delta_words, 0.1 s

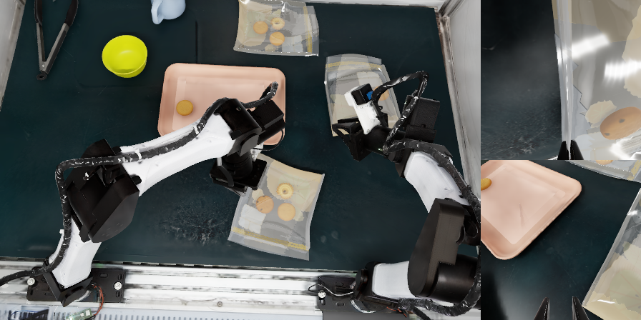R 225 828 368, -59 60 54, 76 19 62, 16. L 8 854 227, 10 95 -29, 92 -20 -33, 2. Camera 918, 0 94 33, 100 0 0

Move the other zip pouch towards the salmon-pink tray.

R tipaway 0 close 1 L right 1 up 8 away 1 tipaway 1 tipright 1 close 2
